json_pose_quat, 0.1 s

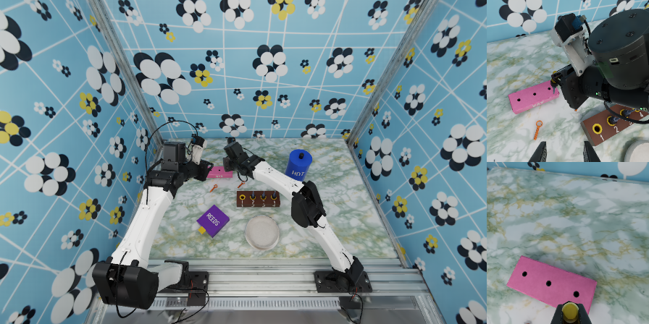R 493 136 130, 66 36 -65, 34 -93 -17, 11. L 353 204 283, 68 -43 -60, -44 -89 14, 30. Camera -116 65 884, 62 0 -78, 0 -100 -1
{"right": {"position": [0.493, 0.136, 0.130], "rotation": [0.148, -0.901, -0.123, -0.388], "gripper": 0.011}, "left": {"position": [0.353, 0.204, 0.283], "rotation": [0.161, 0.876, -0.172, 0.420], "gripper": 0.030}}

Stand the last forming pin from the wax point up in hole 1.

{"right": {"position": [0.448, 0.089, 0.161], "rotation": [0.273, -0.933, -0.022, -0.231], "gripper": 0.000}, "left": {"position": [0.302, 0.145, 0.314], "rotation": [0.282, 0.832, -0.078, 0.471]}}
